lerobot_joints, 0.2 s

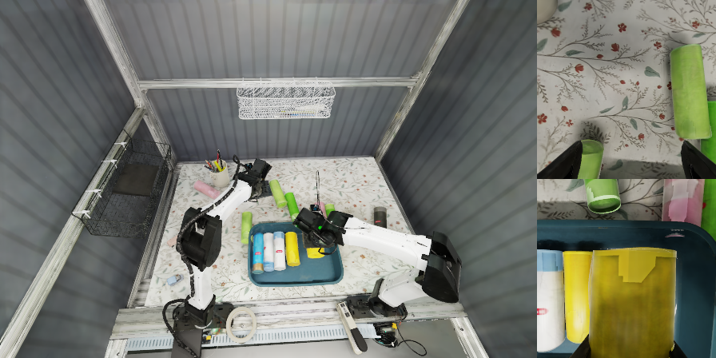R joints 53 85 63 -57 18 52, 215 -101 126, 34 -2 -94, -2 -100 2, 48. L joints -29 111 91 -43 -12 -36, 436 112 133, 48 -4 -87, 15 -98 13, 77. Camera -124 90 908, 63 -4 -77, -6 -100 0
{"right_j1.pos": 53.0, "right_j2.pos": 84.8, "right_j3.pos": 63.4, "right_j4.pos": -56.7, "right_j5.pos": 17.7, "right_j6.pos": 52.2, "right_grip.pos": 49, "left_j1.pos": -28.6, "left_j2.pos": 111.0, "left_j3.pos": 91.0, "left_j4.pos": -43.1, "left_j5.pos": -11.5, "left_j6.pos": -35.8, "left_grip.pos": 80}

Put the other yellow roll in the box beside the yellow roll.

{"right_j1.pos": 54.4, "right_j2.pos": 88.7, "right_j3.pos": 54.8, "right_j4.pos": -42.6, "right_j5.pos": 18.1, "right_j6.pos": 53.2, "right_grip.pos": 4, "left_j1.pos": -28.6, "left_j2.pos": 111.0, "left_j3.pos": 91.0, "left_j4.pos": -43.1, "left_j5.pos": -11.5, "left_j6.pos": -35.8, "left_grip.pos": 80}
